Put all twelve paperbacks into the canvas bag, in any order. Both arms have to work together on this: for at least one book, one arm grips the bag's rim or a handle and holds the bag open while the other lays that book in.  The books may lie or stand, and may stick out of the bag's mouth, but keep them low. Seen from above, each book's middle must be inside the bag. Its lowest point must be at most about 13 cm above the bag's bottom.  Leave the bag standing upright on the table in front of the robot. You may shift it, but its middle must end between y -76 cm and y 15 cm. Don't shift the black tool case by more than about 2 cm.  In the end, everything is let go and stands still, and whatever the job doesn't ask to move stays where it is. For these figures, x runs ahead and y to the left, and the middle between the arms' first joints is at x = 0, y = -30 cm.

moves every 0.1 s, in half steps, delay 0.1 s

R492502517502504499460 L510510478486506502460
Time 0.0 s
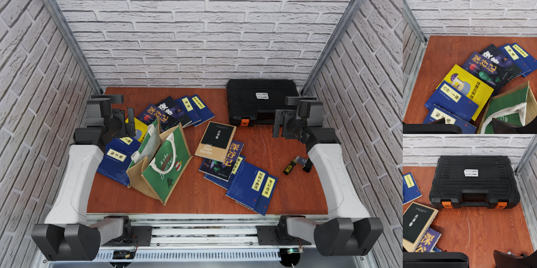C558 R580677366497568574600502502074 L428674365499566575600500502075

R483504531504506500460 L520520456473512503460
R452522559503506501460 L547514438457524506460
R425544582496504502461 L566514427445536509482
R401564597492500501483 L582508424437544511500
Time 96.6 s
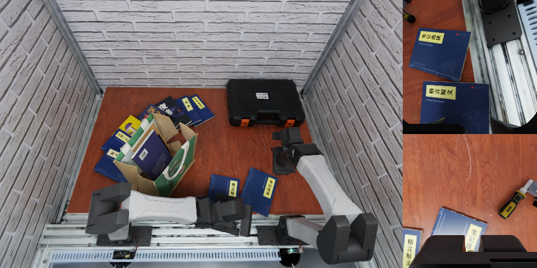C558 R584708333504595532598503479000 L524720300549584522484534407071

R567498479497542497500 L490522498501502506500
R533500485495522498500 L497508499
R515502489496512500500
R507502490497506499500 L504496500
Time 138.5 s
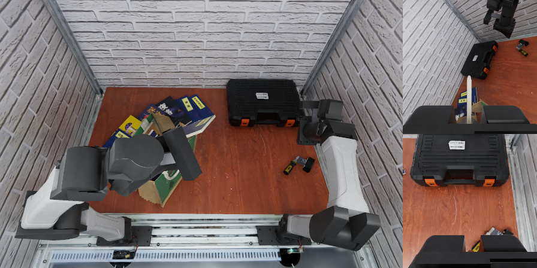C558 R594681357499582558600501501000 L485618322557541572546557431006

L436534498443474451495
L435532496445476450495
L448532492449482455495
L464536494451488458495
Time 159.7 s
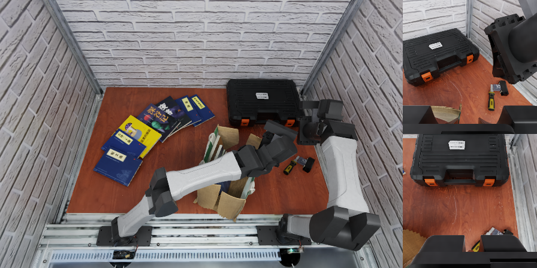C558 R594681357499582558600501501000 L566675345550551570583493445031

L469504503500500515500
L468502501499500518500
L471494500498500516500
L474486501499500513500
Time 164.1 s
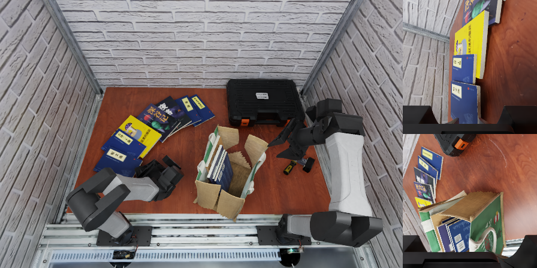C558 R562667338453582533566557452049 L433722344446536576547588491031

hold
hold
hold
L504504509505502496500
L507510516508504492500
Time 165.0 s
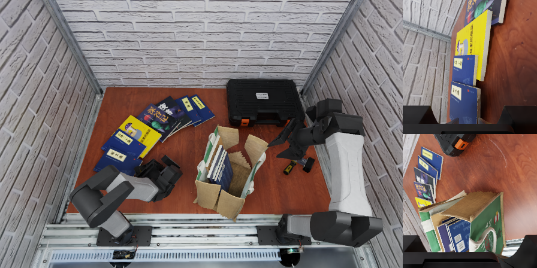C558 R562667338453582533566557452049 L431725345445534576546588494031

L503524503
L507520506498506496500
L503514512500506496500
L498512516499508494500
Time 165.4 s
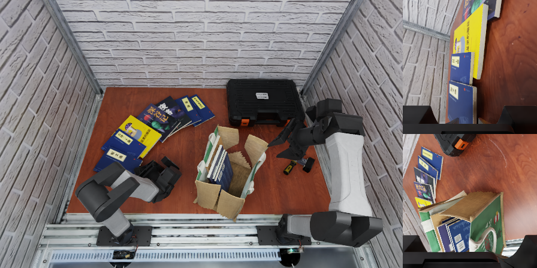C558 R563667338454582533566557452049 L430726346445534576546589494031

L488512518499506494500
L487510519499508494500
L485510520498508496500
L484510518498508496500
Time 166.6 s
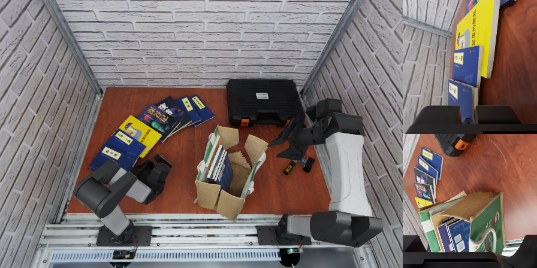C558 R563667338454582533567557452049 L423727348444534576546589494000

L499504492488504503500
L492492482480504509500
L489460481481502511500
L491428484484500509500
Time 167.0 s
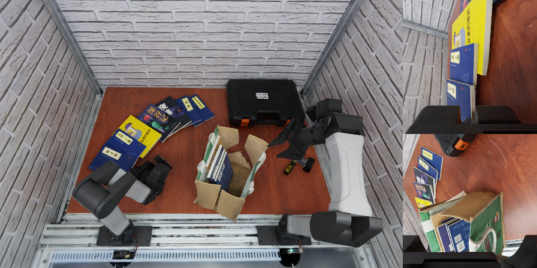C558 R563667338454582533567557452049 L422725346445537575544589488000

L503402503500500500500
L512392517510500493500
L507428510506500495500
L501466502
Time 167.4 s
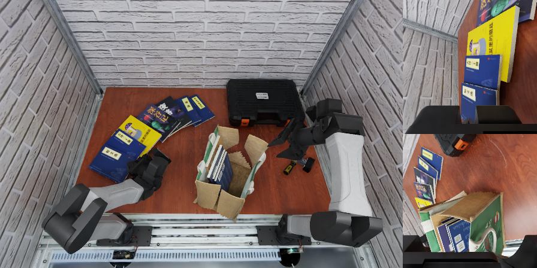C558 R563667338454582533567557452049 L424710349447534578549587495000

L497496493492500506500
L497502493492500506500
L498498496495500502500
hold
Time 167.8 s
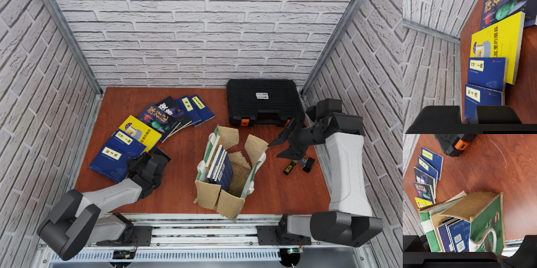C558 R563667338454582533567557452049 L423710348446536576547588492000

L500496500
L503494503
L504494505
L502496504
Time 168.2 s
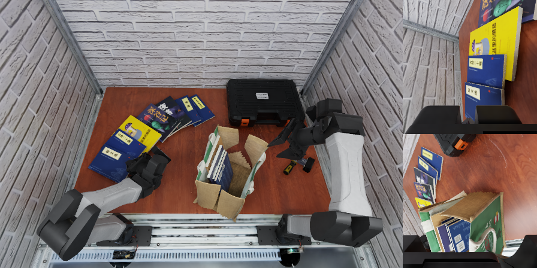C558 R563667338454582533567557452049 L424710348446536576546588491000

hold
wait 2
L507506506508498494532
L513512510516498491532
L517530508514498492526
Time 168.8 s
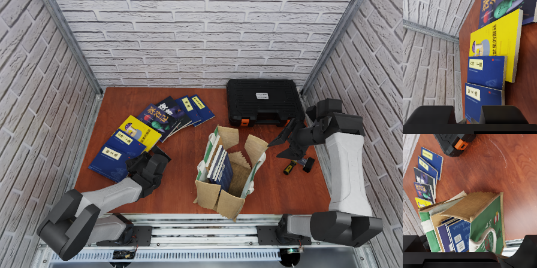C558 R563667338454582533567557452049 L425710350447535577549587494031

L514544502509498496500
L510548493
L504540489
L500528491504496500500
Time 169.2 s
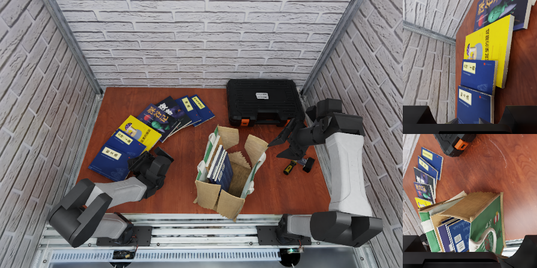C558 R563667338454582533567557452049 L427717350448536577550587493033

L498522490
L497520488500496504500
L495522485497498508500
L493524484495498509500
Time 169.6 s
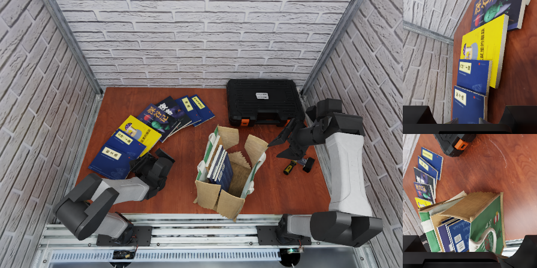C558 R563667338454582533567557452049 L428719350448536577550586493033

L493524484495498509500
L491520484497498508500
L491514484499498507500
L492508486
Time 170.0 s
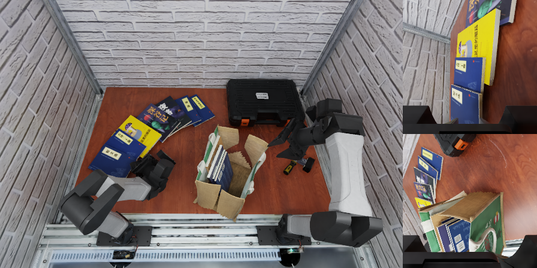C558 R563667338454582533567557452049 L428721349448538576548587490033

L492506488
L492506488
L491506489
L491504491
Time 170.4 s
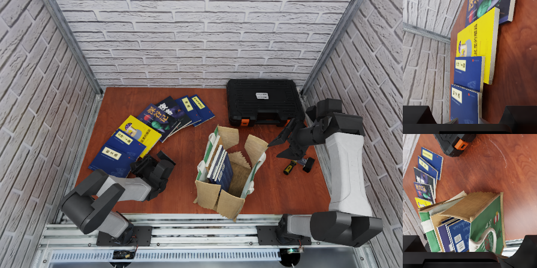C558 R563667338454582533567557452049 L427722348447537576547588490033

L496502495
hold
hold
hold
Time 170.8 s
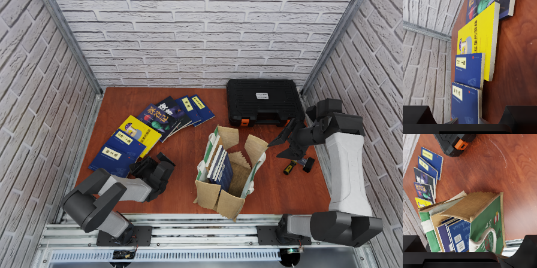C558 R563667338454582533567557452049 L427722348446536576546588492033

hold
L501504508505502496500
L505506517508504492500
L498518514506504495500
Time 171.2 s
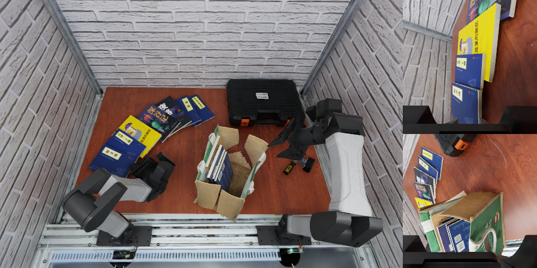C558 R563667338454582533567557452049 L427722348446535577547588493033

L492528512501506497500
L489530505497504499500
L495526502496504500500
L506514508498506496500
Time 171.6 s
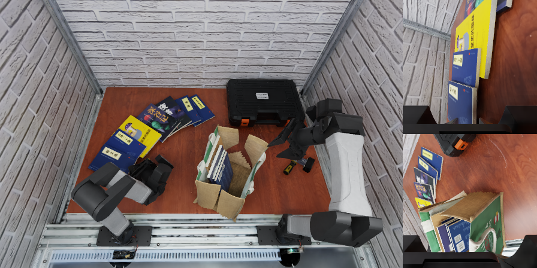C558 R563667338454582533567557452049 L424727348446534577546588493033

L509510511498506496500
L503504516498508496500
L496502521497508497500
L486502524497508499500
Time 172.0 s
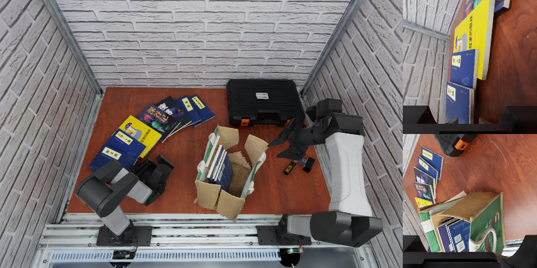C558 R563667338454582533567557452049 L424727349446534577547588494033

L482502523497508499500
L478504521496508500500
L480502520497508499500
L483502516497506499500
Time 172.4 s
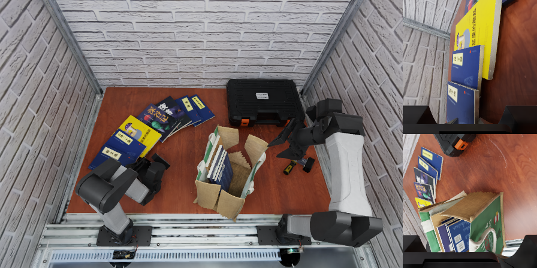C558 R563667338454582533567557452049 L419728350446535577547588493033

L487504510496506500500
L492504508496504502468
L499502507496504502468
L501500508498504501482
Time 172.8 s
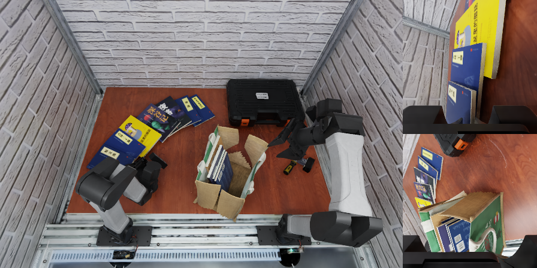C558 R563667338454582533567557452049 L418729351446535576546589491012

L501500508499504498489
L501500508499504498489
L501500508499504498489
L498496496489504500490
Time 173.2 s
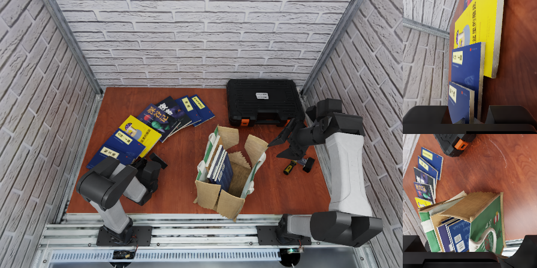C558 R563667338454582533567557452049 L417728351446535576545589490012

L495492485480502504490
L495464483478502505490
L493440484479502507490
L500410500496500500490
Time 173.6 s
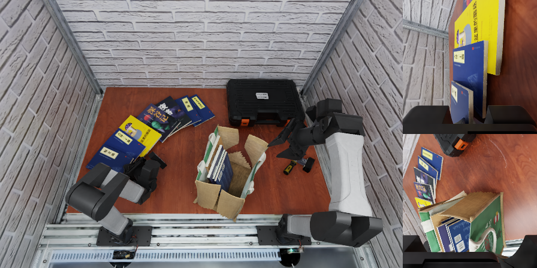C558 R563667338454582533567557452049 L417722350446538575544589487010

L509396516508502494491
L509430511505502496493
L504468505498502501494
L499500494491500504495
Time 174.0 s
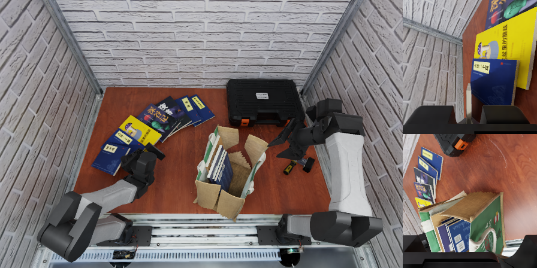C558 R563667338454582533567557452049 L418709353448534579549587494006

L497504493492500506495
L498500495494500505495
L498496496495500504495
L499496498
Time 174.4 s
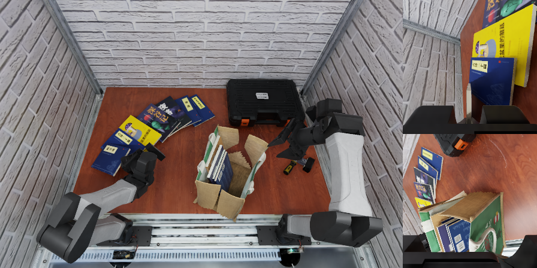C558 R563667338454582533567557452049 L418710352448536577547588491006

L500494500
L501492502
L499490503
L500490504
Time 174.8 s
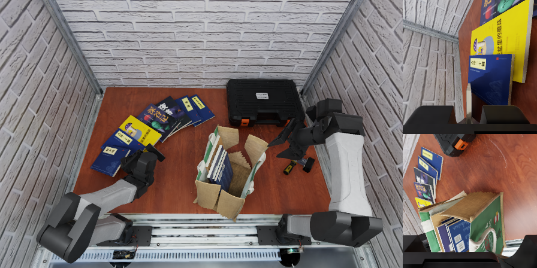C558 R563667338454582533567557452049 L418711351448537577547588489006

L500490504
L501492502
L500496500
L497496499
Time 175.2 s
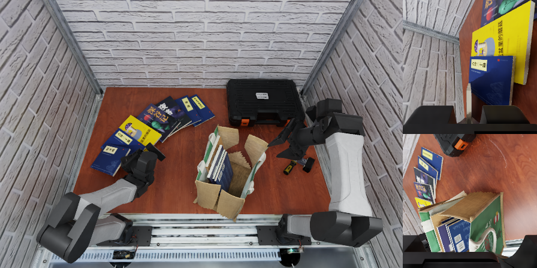C558 R563667338454582533567557452049 L418710352448537577547588490006

L497496499
hold
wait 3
R499504512502502499500 L500508485489500496495
R496508521506504499500 L504516470477502493495
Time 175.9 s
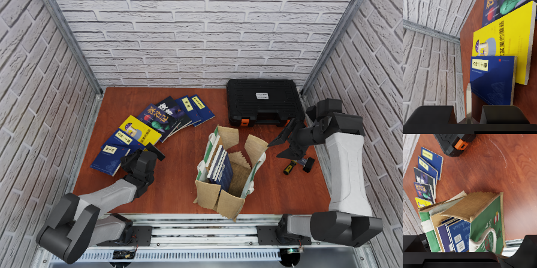C558 R563667338454582533567557452049 L418709352448537577546588490006

R488522527506504499500 L518496466474504481495
R483536530506504499500 L531478466475506468495
R477540528 L549452467477510453495
R476542526504504498500 L561440464477512443495
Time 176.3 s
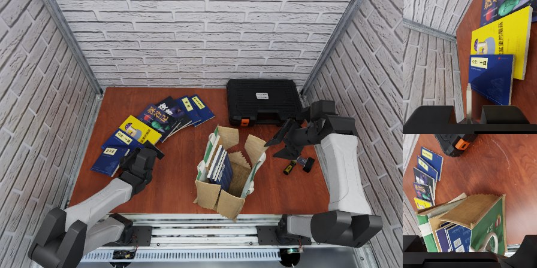C558 R560673341453582533567557453049 L421701349453546576557581486006

R481530517502504499500 L572428459473514435495
R487522510498502501500 L581422455470516428495
R494510507500504500460 L589414454470518423495
R498504505500504500460 L593408452471520421495
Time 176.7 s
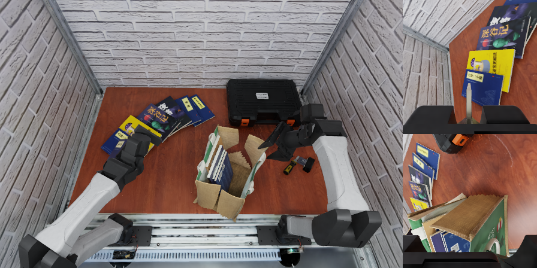C558 R557677342453582532567557453036 L432680348477558578579558480006

R498502505500504500463 L594406451471520421495
R500500504500502500485 L593406454469520422495
R499500503502502499488 L597410457469520422495
R499500503502502499488 L598408459469520422495
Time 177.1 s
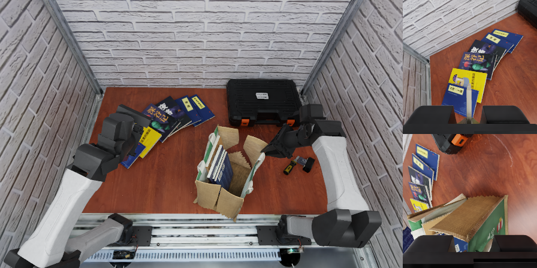C558 R557677342454583532567556451012 L445654345510563577593521471006

R499500503502500499488 L596406460470520423495
L593402463471518425495
R499504503 L585404471475514430495
R499508503 L582408477477510434495
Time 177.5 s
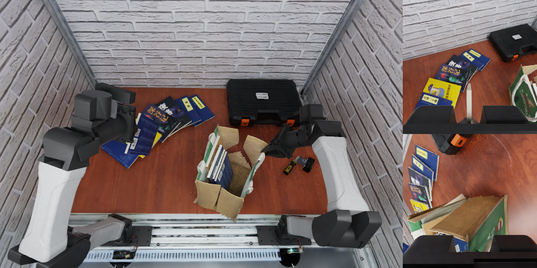C558 R557677342454583533567556451011 L453635343531558575594493466006

R499508503 L588428485481504443495
R499508503 L595446493482498451495
R499508503 L621478488479496459495
R499508503 L640494486479494463495
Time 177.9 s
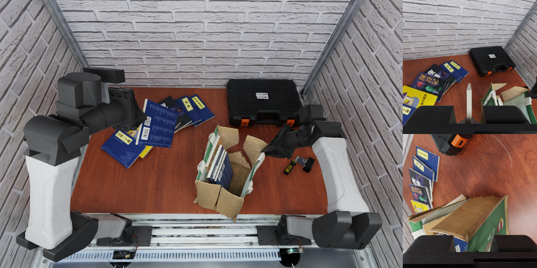C558 R557677342454582534566557451011 L469623340547551572588470463006

R501508502 L659508479476494467495
R501508502 L672506483478494466495
R501508502 L673504486479496468495
R501508502 L673502484480498470495
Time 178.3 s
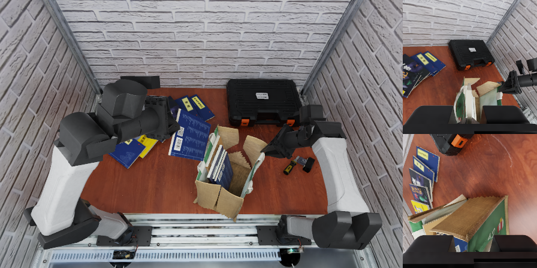C558 R557677342454582534566557451011 L495626333556554563583459462006

R501508502 L638496486484500474495
R501508502 L605494486488502479495
R501508502 L561490495492500482495
R501508502 L536486502495496485495
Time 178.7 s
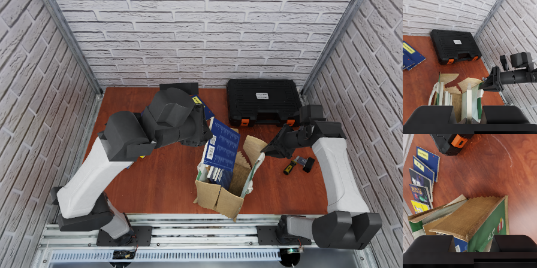C558 R557677342454582534566557451011 L508627330560554559580454462006

R501508502 L526486504496498486495
R501508502 L524488505497498488495
R501508502 L524494505495500489495
R501508502 L526496504493500490495
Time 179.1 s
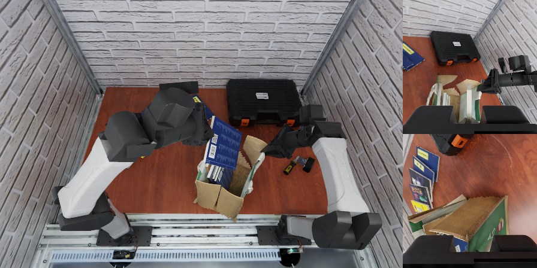C558 R557677342454582534566557451011 L508626330560553561580453463006

R501508502 L523498503494500492495
R501508502 L520500500495502494495
R501508502 L512500497
R501508502 L504498494
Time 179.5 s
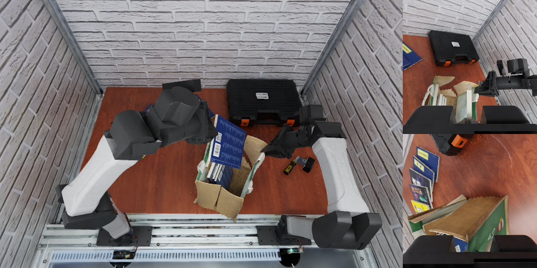C558 R557677342454582534566557451011 L511626331561552560579449465006

R501508502 L500500496
R501508502 L498502496
R501508502 L497502497
R501508502 L497502497
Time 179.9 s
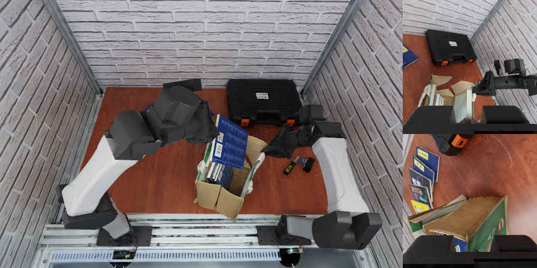C558 R557677342454582534566557451011 L512625331562551560578448464006

R501508502 L496502500
R501508502 L496502500
R501508502 L497502497
R501508502 L497502497
R501508502 L497502499
R501508502 L496502500
R501508502 L496502500
R501508502 L497502499
R501508502 L497502499
R501508502 L497502499
R501508502 L497502499
R503508501 L503514503500502504495
R505506498 L511524504499502507495
R507506497 L524548509496504515495
R509506496 L537562514495506518495
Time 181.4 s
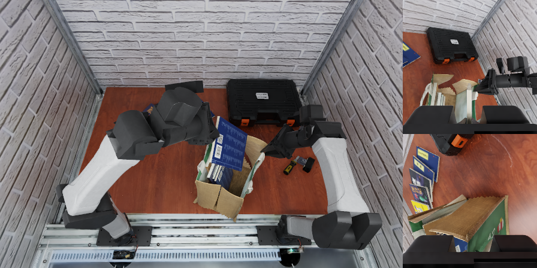C558 R557677342454582534566557451011 L512628331560554559579450464006

R509506496 L540564517494504516495
R508506494 L551582517491506519495
R511504495 L557584516490506517495
R511504495 L557576516491506515495
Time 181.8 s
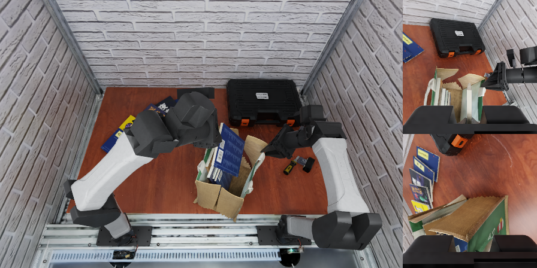C558 R557677342454582534566557451011 L517641332554565554584458466006

R511504495 L558578513490508513495
R509504496 L560580511490508513495
R507504497 L558580507490508513495
R507504497 L558584507490508513495
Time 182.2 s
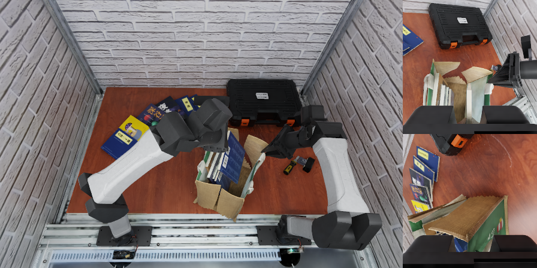C558 R557677342454582534566557451011 L522651333550571549586463466006

R507504497 L556588508490508511495
R507504497 L550584508491508510495
R505504498 L546586510491508510495
R504504498 L544588511494508511495
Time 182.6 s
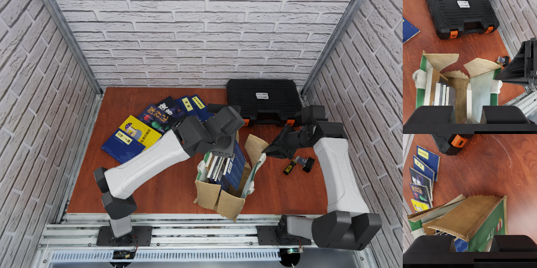C558 R558677341453582534566557452011 L527664334546578544588468465006

L539574509495506509495
L528574514496504511495
L520570515497504512495
L514564516497504512495
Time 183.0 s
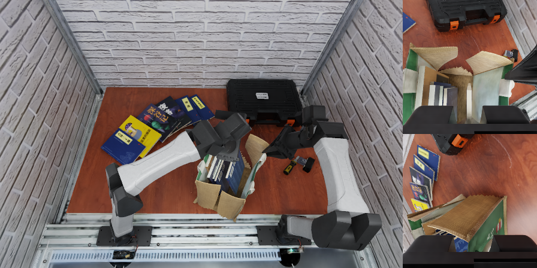C558 R558677341453582534567557453011 L530674335541581541589472464006

L510560517497502512495
L505556517499502512495
L502550514498500510495
L500544515498500510495
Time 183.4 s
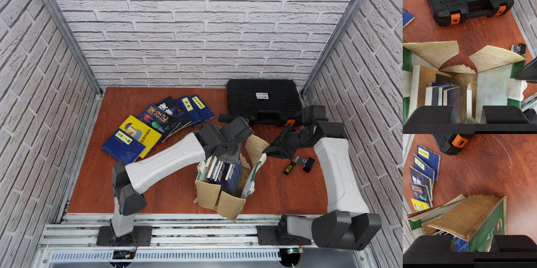C558 R558677341453582534567558453011 L530681335538584539590477463006

L503540516499500507495
L503536516499500507495
L501538517499500507495
L500538515497498508495
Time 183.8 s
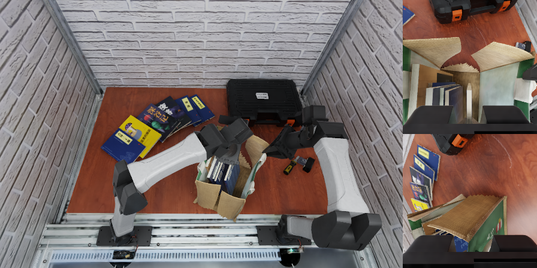C558 R558677341453582534567558453011 L530683336536585538590478463006

L500540515497498508495
L501536513497498508495
L500532511499498507495
L502528510498500505495
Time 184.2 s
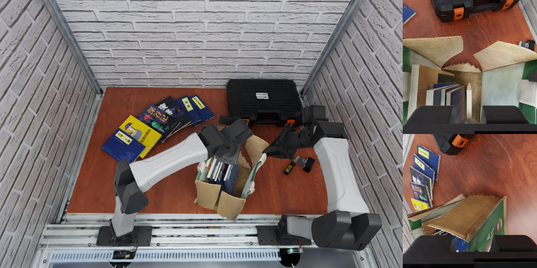C558 R558677341453582534567558453011 L529685336535586538591479464006

L502524510
L502524510
L502524510
L501520508
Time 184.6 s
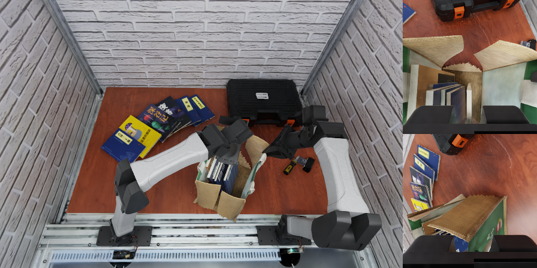C558 R558677341453582534567558453011 L530686337534586537591480464006

L501514506
L501506502
hold
hold
